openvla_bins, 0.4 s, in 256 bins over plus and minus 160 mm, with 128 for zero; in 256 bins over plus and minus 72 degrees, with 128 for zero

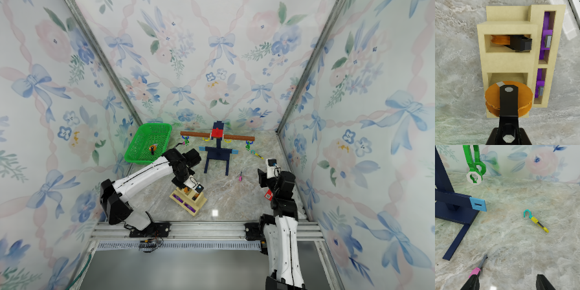R 245 134 755, -15 -44 89, 99 -13 10, 47. L -166 207 757, 0 62 78, -57 64 -51, 16. Camera 898, 0 -63 -78

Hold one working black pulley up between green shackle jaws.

90 133 133 127 118 115 128 127 119 127 123 116 105 3
